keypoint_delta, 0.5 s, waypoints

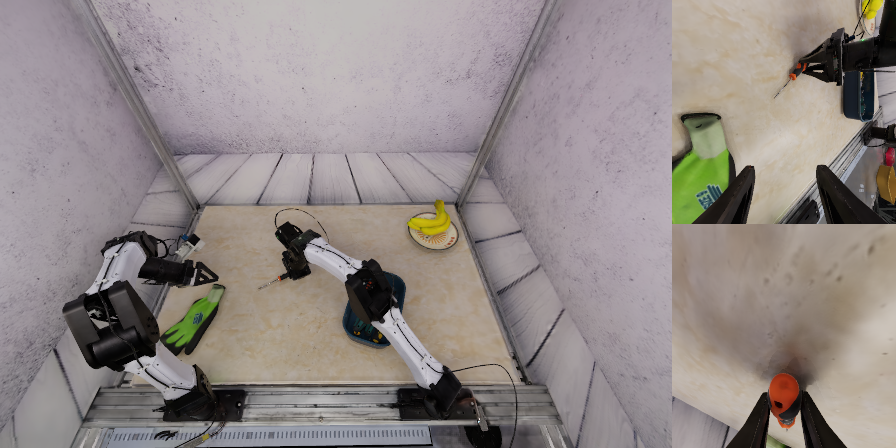R -162 869 534, -32 93 16, 44 30 -85, 24. L -380 732 428, 64 74 22, 77 -59 -25, 51. Camera 889, 0 75 66, 100 1 0

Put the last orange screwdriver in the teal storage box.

R534456486511508476490493517 L500500500497502500504497498
